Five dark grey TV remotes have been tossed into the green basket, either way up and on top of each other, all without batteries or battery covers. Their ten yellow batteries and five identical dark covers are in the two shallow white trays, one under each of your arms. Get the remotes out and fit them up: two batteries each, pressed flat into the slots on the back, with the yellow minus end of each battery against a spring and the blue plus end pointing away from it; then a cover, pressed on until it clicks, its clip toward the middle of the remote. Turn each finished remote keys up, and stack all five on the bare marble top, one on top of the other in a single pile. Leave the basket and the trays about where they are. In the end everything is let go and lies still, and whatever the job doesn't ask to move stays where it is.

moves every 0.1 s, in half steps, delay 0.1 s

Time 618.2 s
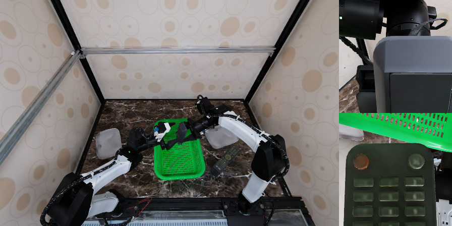C550 R515667349421557480536517408048 L509650347592497540540520410074

R587490492520504473490 L428536477481486515500
R595496485523504466490 L425548484474480520500
R600504479525502460490 L424562490468474526500
R577514484517502465490 L444566496470480522500
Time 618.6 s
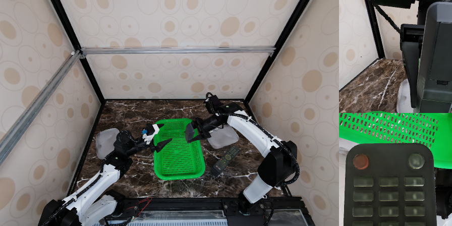C550 R527663347428569490536524410048 L497649344587502550548518414074

R582524482515502461490 L446570498466480524500
R590534481513502457490 L442568502466476524500
R577532484511502463490 L450552500473480518500
R586528482513502461490 L448536496477480516500
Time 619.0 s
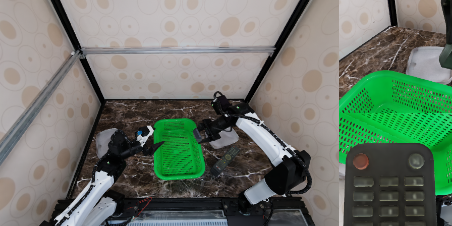C550 R538664345440580498540528412048 L488657344579518559558512419074

R590528481515502457490 L444530498477478516500
R579528484511502463490 L452524498481482515500
R586526482511502459490 L450524496481482515500
R592528483513502457490 L446530494477482516500
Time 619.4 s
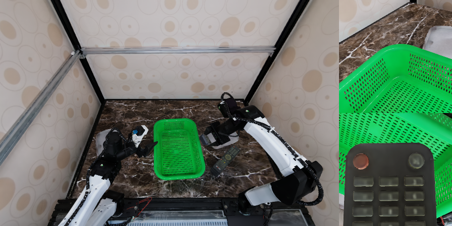C550 R548664342453588507544530415048 L480659345571527565565509425074

R579530486509502463490 L454526495481484513500
R588526482509500459490 L454524493481484513500
R593524485511500455490 L453526491479484512500
R579526486507500460490 L458520493481486511500
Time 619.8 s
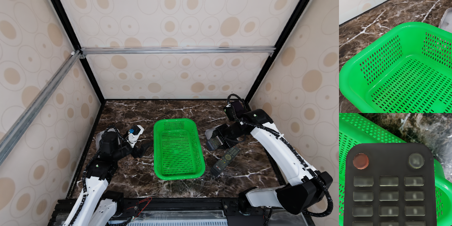C550 R559666340468594514549529418048 L472662345562537569572505431074

R588524482509500457490 L458518493481488511500
R594524483511500453490 L457522491479488511500
R583522486507502458490 L463518491483490509500
R589520484509502455490 L469516492485492509500
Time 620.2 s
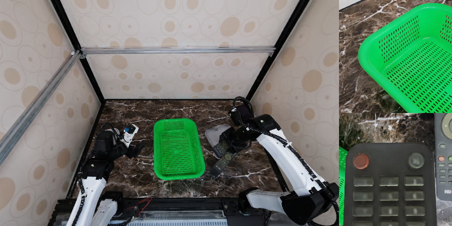C550 R570667336484596522554527420048 L464663345554545571578504438074

R595520487510500451490 L471520490483494509500
R583522488507500456490 L477516492485494507500
R589522488509500453490 L474514494486494505500
R591524491510500449490 L475514492486494505500
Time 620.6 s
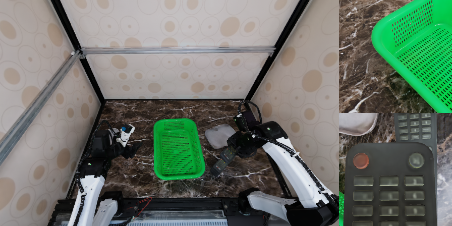C550 R580668334501596528559522423048 L460665344550551571581503441074

R575524493507500456490 L480510495490496505500
R564532503509500455490 L488508493492498503500
R553540510511500455490 L495506492494500504500
R547542509511502457490 L494504494
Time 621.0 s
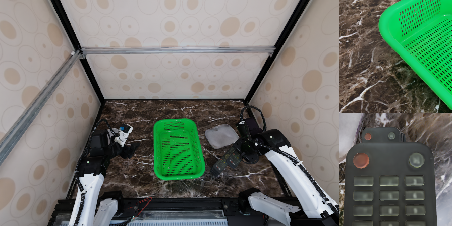C550 R589673331518593532564514424048 L457667344547554570583502444074

R535534513511502461490 L494502496
R527526518514504467490 L494502498
R523526518512506471490 L494502498496500502500
R521524516510508475490 L498500496
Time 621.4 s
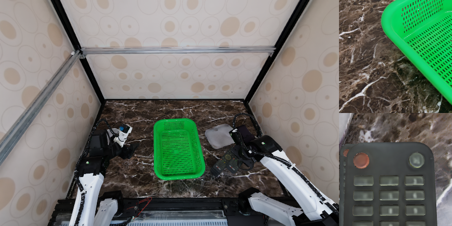C550 R591679331529589535568507427048 L456667344545555570583502445074

R521518516510508479490 L498500496
R519514513509506481490 L498498496
R517516511507506480490 L498500496
R515516509507506480490 L498500498
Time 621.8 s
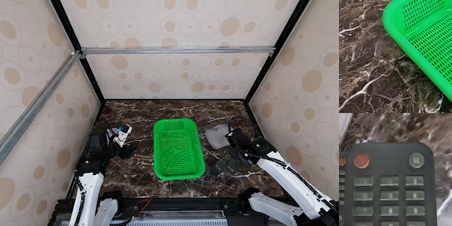C550 R592682332534586538568505427048 L456667344545556570583502445074

R515518509507506480490 L500500498498500500500
R518514507505506482490
R518508507503506484490
R518502507503506486490
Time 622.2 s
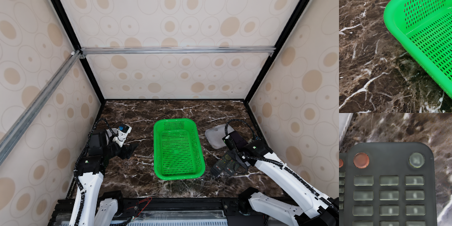C550 R592683332537584539568504427048 L455667343544557569583502445074

R516504507503506488490
R516504505501506488490
R516504505501506488490
R514504503501506490490
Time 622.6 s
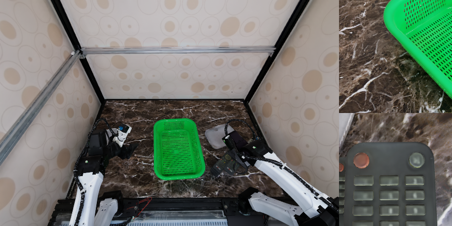C550 R592684333539583539567503426048 L455667343544557569583502445074

R510504501501504492490
R506500500
hold
hold
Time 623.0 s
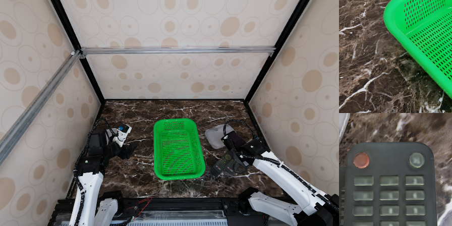C550 R594684333543582539566502425048 L455667343544557569583502445074

hold
hold
R492504505
R487510513
R474518528
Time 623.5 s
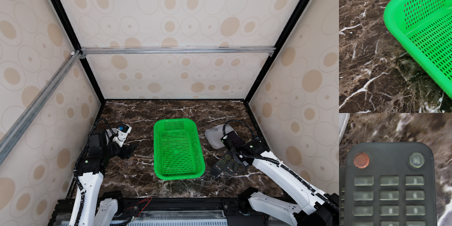C550 R593685333543582538566500425048 L455667343544557569584502445074

R465522540
R467518538
R473516536506500504490
R478512530508502505490
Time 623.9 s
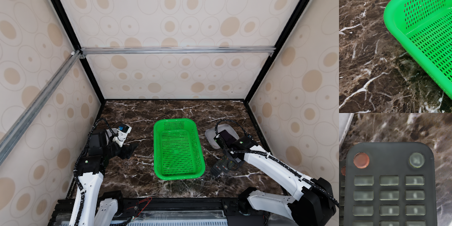C550 R589689337544582537567498426048 L455667343544557569584502445074

R480514529508500505490
R484514521506500504490
R491514513
R495516508
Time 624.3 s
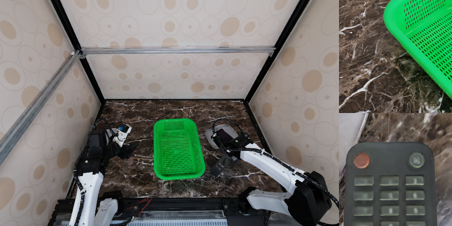C550 R587691341542582539567501425048 L455667343544557569584502445074

R496520504
R498516504
R498514502
R498514502
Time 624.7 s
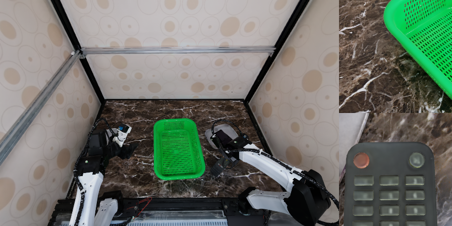C550 R587694341542582539567501425048 L455667343544557569584502445074

R498514502
R498512502
R498506502
hold
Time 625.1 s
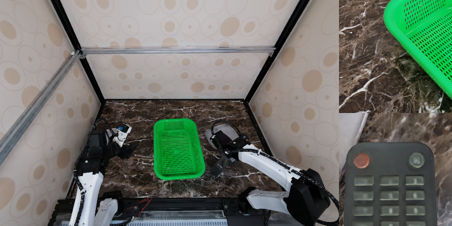C550 R586695341542582539567502425048 L455667343544557569584502445074

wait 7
R500504498
R500506496
R500506496
R500506496
R500506496498500500526
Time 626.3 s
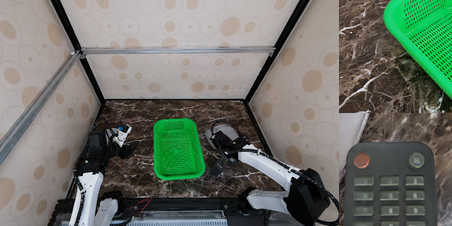C550 R586696342542581540567502425048 L455667343544557569584502445074

R500506496498500500526
R500504496498500500523
hold
hold
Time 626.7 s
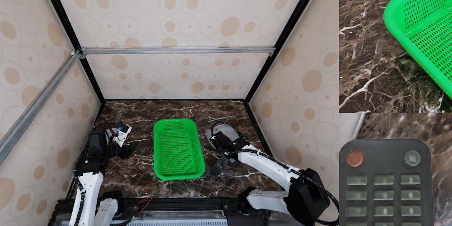C550 R587696341543581539566501425072 L455667343544557569584502445074

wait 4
R498488502
R496478502
R488450499502500502500
R482428493
R477404480
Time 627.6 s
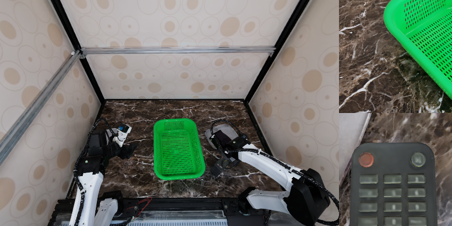C550 R584691342541581541567503426072 L455667343544557569584502445074

R478390468498502502500
R485396459
R491408455492504495500
R503438458491506491500
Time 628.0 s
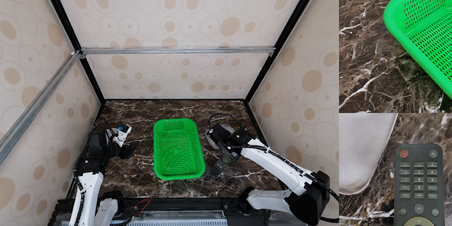C550 R578673340537582544568508427072 L455667343544557569584502445074

R509458465491506491500
R514480473493506491500
R515488483494504494500
R513494491496504494500
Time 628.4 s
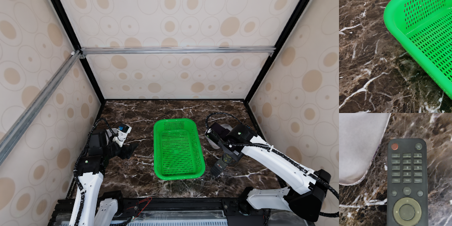C550 R577669336540582541567504426072 L455667343544557569584502445074

R508494495
R506494496
R506492498
R506494498
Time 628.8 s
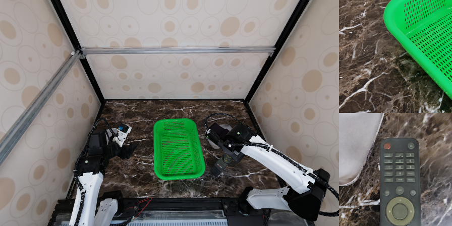C550 R578668335541582540566503425072 L455667343544557569584502445074

R504496500
R504498500
hold
hold
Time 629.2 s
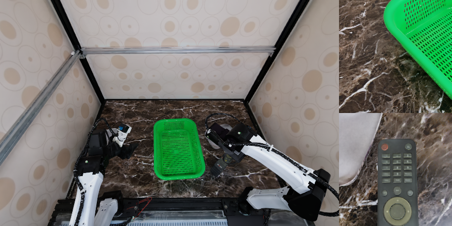C550 R578668335542582539566502425072 L455667343544557569584502445074

hold
hold
hold
hold
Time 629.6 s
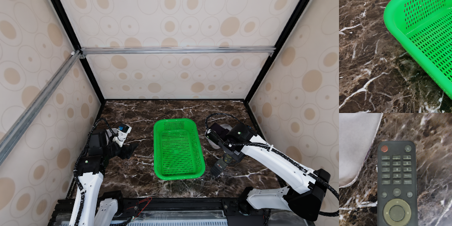C550 R578668335542582540566502425072 L455667343544557569584502445074

hold
hold
hold
hold
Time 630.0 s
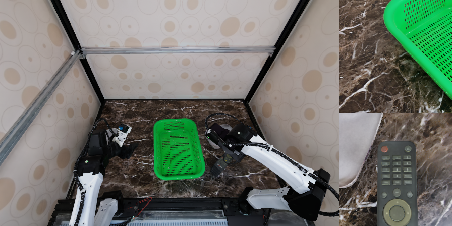C550 R578668335542582540566502425072 L455667343544557569584502445074

hold
hold
hold
hold
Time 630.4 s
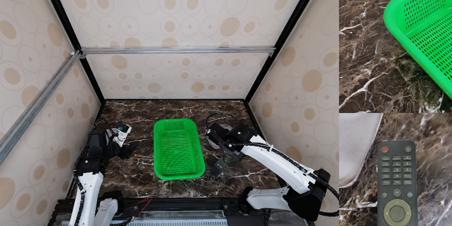C550 R578668335542582540566502425072 L455667343544557569584502445074

done
